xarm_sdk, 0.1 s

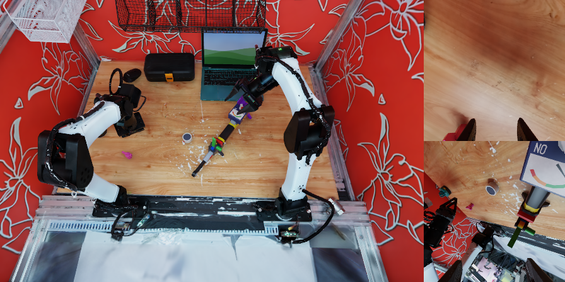R 333 -107 208, -18 68 -71, -48 -69 -54, 62. L 292 293 74, 18 17 -97, 48 -87 -6, 42. Camera -154 -33 869, 46 0 -89, 2 -100 1
right.set_servo_cartesian([333.0, -106.7, 207.7, -142.6, 27.0, -15.7])
right.set_gripper_position(545)
left.set_servo_cartesian([291.8, 292.5, 74.3, -176.4, -13.8, 28.0])
left.set_gripper_position(369)

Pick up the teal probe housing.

right.set_servo_cartesian([332.9, -106.6, 207.7, -142.5, 27.0, -15.6])
right.set_gripper_position(546)
left.set_servo_cartesian([307.3, 337.4, 89.6, -177.5, -26.2, 28.8])
left.set_gripper_position(357)
